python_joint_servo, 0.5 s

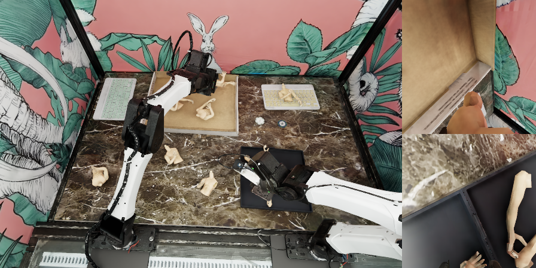R joints 52 71 34 -29 14 -18, 196 -125 61, 43 15 -89, 83 -45 33, 29. L joints -21 142 124 -24 11 -94, 593 28 111, 60 -46 -66, 67 -17 73, 30. Camera -119 46 831, 54 3 -84, 5 -100 -1
right.servo_j([0.899, 1.237, 0.600, -0.510, 0.239, -0.317])
right.gripper.move(0.029)
left.servo_j([-0.359, 2.473, 2.159, -0.424, 0.191, -1.641])
left.gripper.move(0.030)

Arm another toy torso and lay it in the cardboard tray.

right.servo_j([0.888, 1.233, 0.573, -0.382, 0.420, -0.240])
left.servo_j([-0.317, 2.637, 2.364, -0.552, 0.044, -1.761])
left.gripper.move(0.000)
